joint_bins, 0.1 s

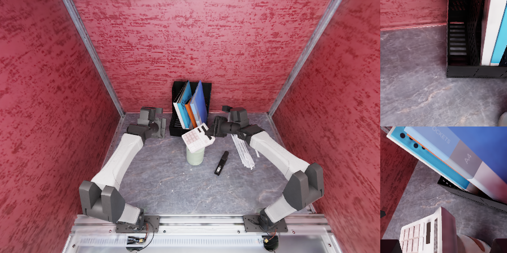R joints 24 94 80 -20 -26 29, 374 -40 233, 51 70 -50, 36 -70 -61, 26. L joints -13 85 80 -39 -3 -4, 383 227 222, 71 -10 -70, -13 -99 1, 58. Camera -103 61 880, 63 -1 -77, 0 -100 1

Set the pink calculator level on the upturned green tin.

128 128 122 135 128 128 0 128 128 128 128 128 128 199
